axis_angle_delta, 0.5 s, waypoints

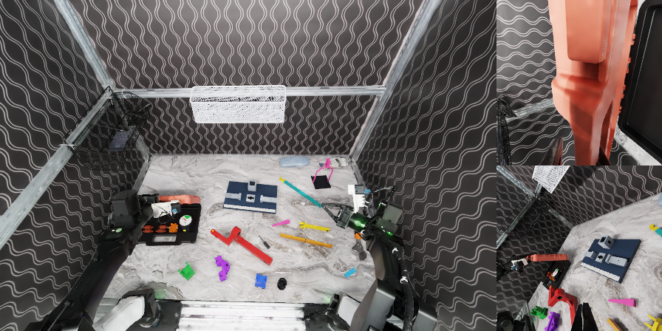R 300 -286 221, 62 77 -16, 45 -52 -72, 0. L 341 331 192, 84 2 -54, -53 -2 -84, 26. Camera -82 -44 870, 66 4 -75, 3 -100 -3

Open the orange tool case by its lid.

right position: 0.0 0.1 0.0; rotation: 0.04 0.42 0.91 0.3
left position: 0.2 0.3 0.5; rotation: 0.38 -0.92 0.07 1.5; gripper: 2.5
